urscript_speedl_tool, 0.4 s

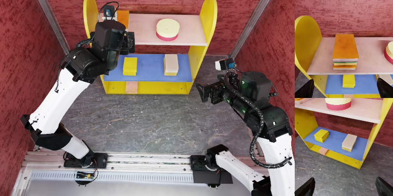R 238 522 397, -37 42 83, 91 0 40, 90. L -104 424 525, 0 29 96, 100 0 0, 91. Camera 923, 2 85 53, 100 -2 0

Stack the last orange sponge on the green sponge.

speedl(in_tool([0.000, 0.000, 0.000, 0.00, 0.00, 0.00]), a=5) # right
rq_move(0) # right
speedl(in_tool([0.000, 0.001, 0.000, 0.00, 0.00, 0.00]), a=5) # left
rq_move(1) # left
